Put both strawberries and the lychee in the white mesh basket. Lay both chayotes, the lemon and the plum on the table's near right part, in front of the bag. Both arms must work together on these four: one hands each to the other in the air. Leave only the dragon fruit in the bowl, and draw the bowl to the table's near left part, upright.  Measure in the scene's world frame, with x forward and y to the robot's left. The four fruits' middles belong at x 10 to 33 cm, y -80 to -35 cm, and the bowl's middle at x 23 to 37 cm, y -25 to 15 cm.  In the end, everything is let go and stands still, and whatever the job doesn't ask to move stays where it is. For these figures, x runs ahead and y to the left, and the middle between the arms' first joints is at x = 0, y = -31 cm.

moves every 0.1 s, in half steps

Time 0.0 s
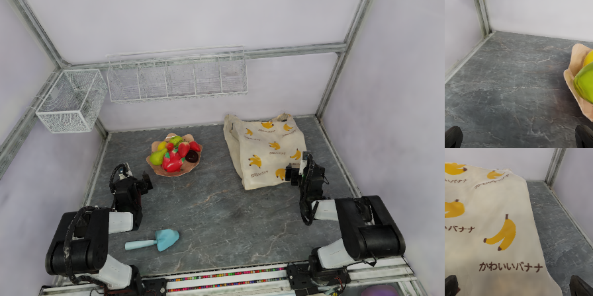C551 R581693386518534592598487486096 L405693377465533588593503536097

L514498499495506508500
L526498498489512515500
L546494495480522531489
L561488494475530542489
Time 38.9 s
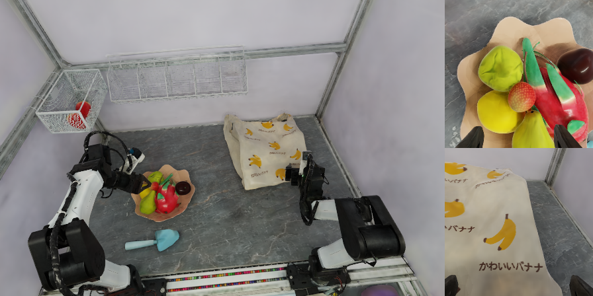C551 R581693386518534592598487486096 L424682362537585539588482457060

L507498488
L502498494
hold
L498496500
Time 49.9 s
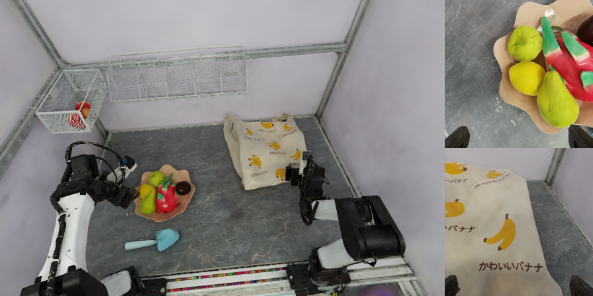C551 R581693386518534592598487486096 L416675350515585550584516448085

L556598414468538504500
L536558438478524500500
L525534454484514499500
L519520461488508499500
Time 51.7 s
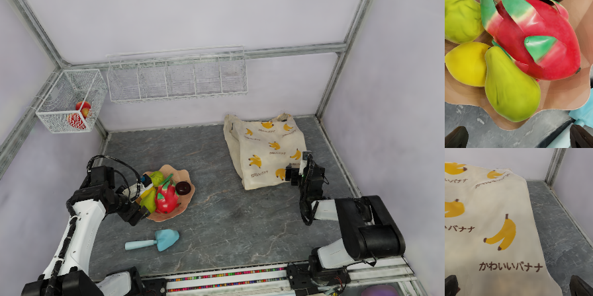C551 R581693386518534592598487486096 L425688341521592534573508433087

L510574537496494504500
L503564540502492504500
L501556544506494502500
L497534540508494503500
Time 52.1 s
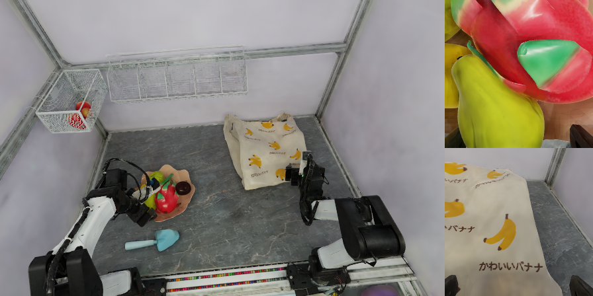C551 R581693386518534592598487486096 L427699344520593530574506433087

L494516532508494503500
L494502524508494503495
L497500518504496500495
L497502512502496500490
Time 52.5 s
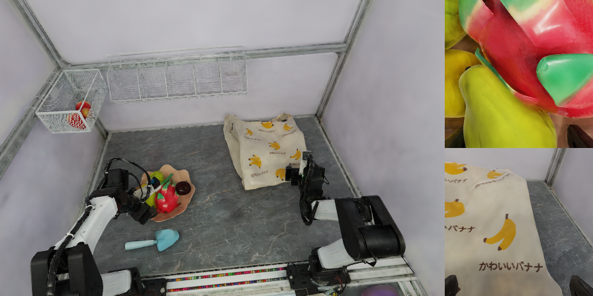C551 R581693386518534592598487486096 L427700346519593533574508434081

L497502510502496500490
L497502510502498500490
L498502506500498500490
L498502504500500500490
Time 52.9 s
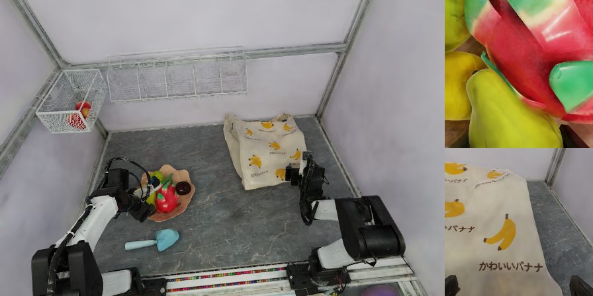C551 R581693386518534592598487486096 L426700347518592534575509435067

L500500502500500500490
L500498500500500500490
L500498500500500500490
L500498500500500500490
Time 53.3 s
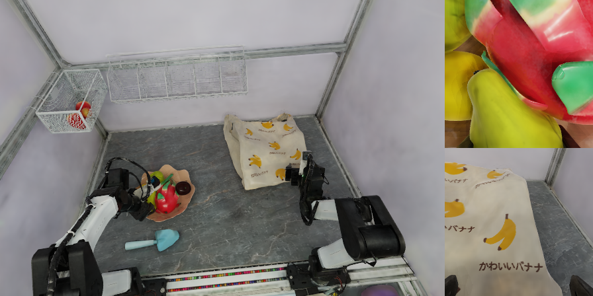C551 R581693386518534592598487486096 L426700347518592534575509435058

L500498500500500500490
L500498500500500500495
L500498500500500500495
L500498500500500500495
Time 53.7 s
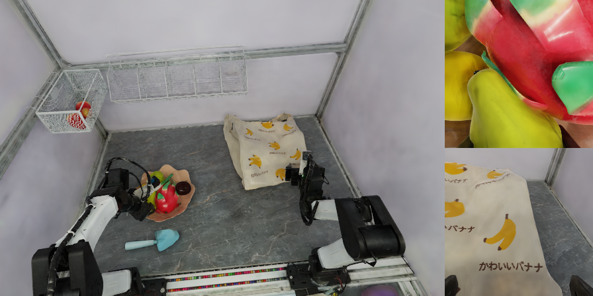C551 R581693386518534592598487486096 L426700347518592534575509435057

L500500500500500500505
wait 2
R480488493502496502500 L498476496
R461478485504492504500 L499454492
R428460471509484509500 L499422482495498490500
R405450457511480513500 L502398472493496481500
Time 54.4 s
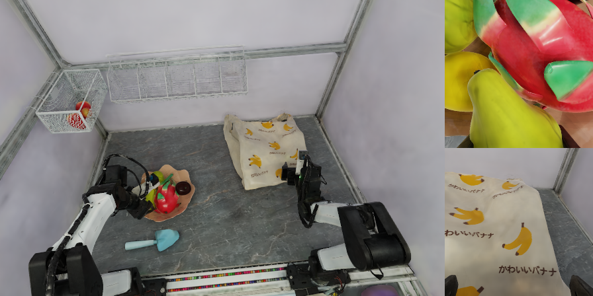C551 R573687385510530595599490492096 L426694347519593533576507435057

R391456446509478515500 L518392465486494469500
R390464444507478515500 L537400456479494460500
R392476444507480515500 L584420470469492448500
R396486445505480514500 L617440484462488439500
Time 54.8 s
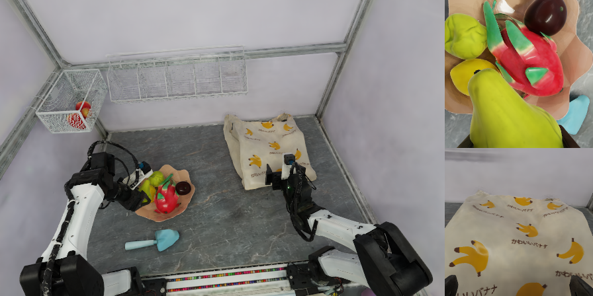C551 R552678377491521597599498510096 L430678346531590529579492439057

R396488445507480515500 L650466506458486433500
R395480447511480517500 L665478519457484431500
R393474449517480519495 L666478533459480431500
R393470453518480523495 L665474547463476431500
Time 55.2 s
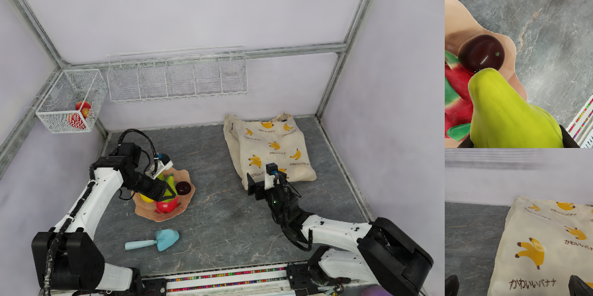C551 R531676367472516595596503527094 L454677349555583512574458448057

R391474454520480523495 L664468557467476432500
R389470454522478526500 L666464563469476430500
R389460456524478530500 L664460567471478430500
R389448458526476532500 L664458569471478430500
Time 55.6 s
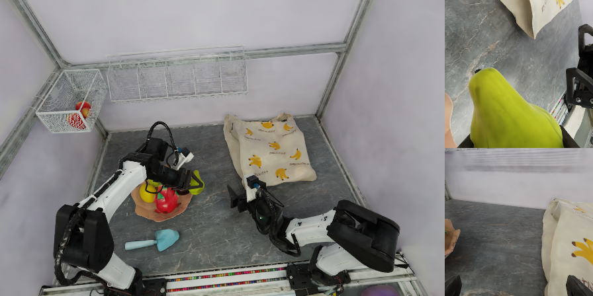C551 R512678359456509589590507543090 L478677356575566506564431467057

R406438469524482532500 L638456562478482438500
R425440477522486530500 L615456552482486447500
R461450489517494521500 L568462535491492461500
R482464497511498515500 L537470521496496474500
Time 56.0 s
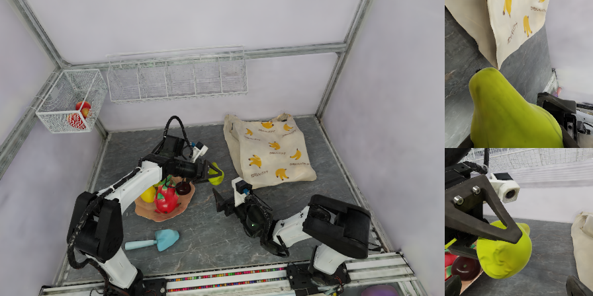C551 R500674355448498586585513552090 L494674364586550508551417478057

R494472500507502511500 L518480507499500484500
R496480500506502506500 L510488501499502488500
R496484502506502504500 L508492497501504490500
R494488502 L506494494501506492500
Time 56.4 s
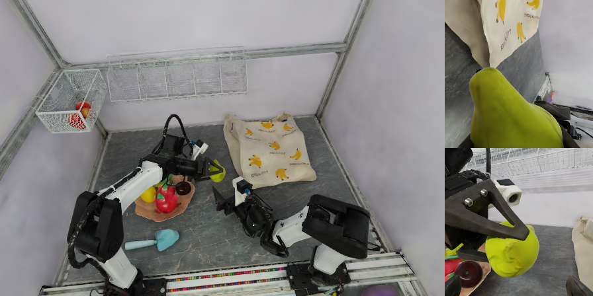C551 R500672355449494586585514551090 L495672365588547509548414480057

R494492500 L504498494500506494500
R496496500 L502498494
L502502498
L500504498
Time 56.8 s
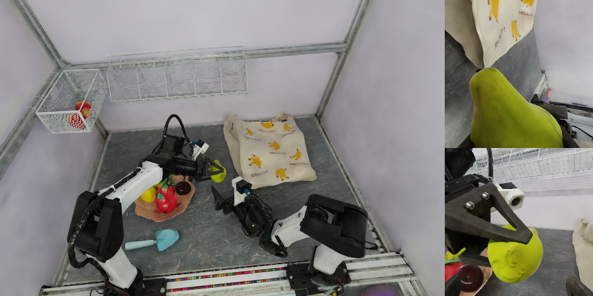C551 R500671355449493586585514551090 L496671364589545507545413479057

L500504500
hold
hold
hold
R489500517492498495500
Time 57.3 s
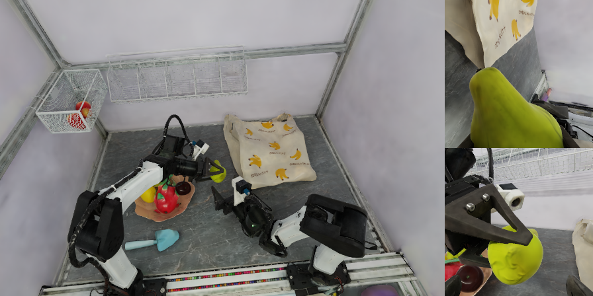C551 R500671355449493586585514551090 L496672364589545507545413479057

R476498532485498491500
R467500546485496491500
R469506550485496491500
R473518546487496491500
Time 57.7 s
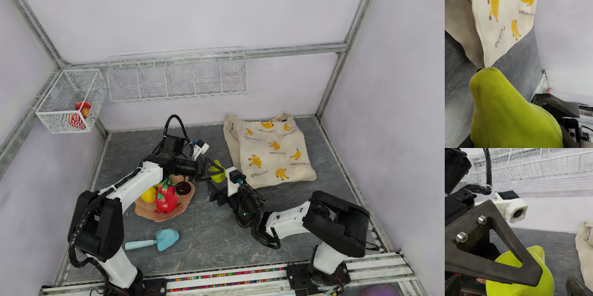C551 R495667362450495586585515550090 L496672364589545507545413478057

R471528542489494491500
R478532527489494491500
R489528513490494493500
R496518504492496495495
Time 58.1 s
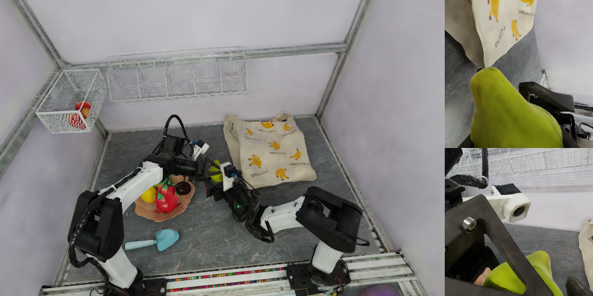C551 R492669366449499586585513551089 L496672364589545507545413478057

R498512502494496498495
R500510502494498498490
R500510502496498498490
R500508502496498500490
